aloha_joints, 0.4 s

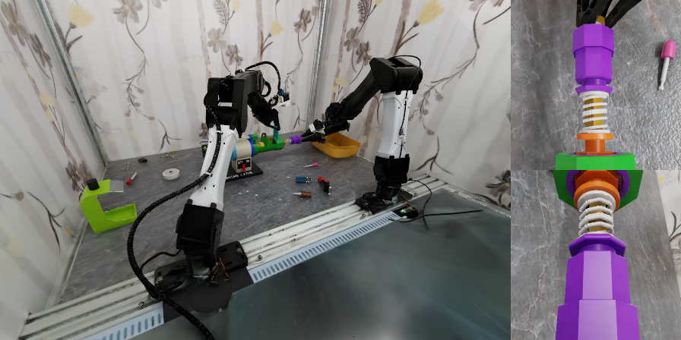R joints -15 105 59 -16 -63 -112, 397 -249 102, 42 81 -41, 69 1 72, 16. L joints -37 138 142 -64 33 44, 396 -107 172, 0 -65 -76, -100 1 -2, 17. Camera -328 326 430, 80 -37 -48, -42 -91 0
[-0.650, 2.417, 2.470, -1.121, 0.568, 0.774, 0.18, -0.254, 1.833, 1.022, -0.286, -1.093, -1.960, 0.17]

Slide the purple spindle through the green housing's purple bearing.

[-0.652, 2.406, 2.466, -1.113, 0.572, 0.777, 0.00, -0.253, 1.833, 1.022, -0.286, -1.093, -1.960, 0.00]
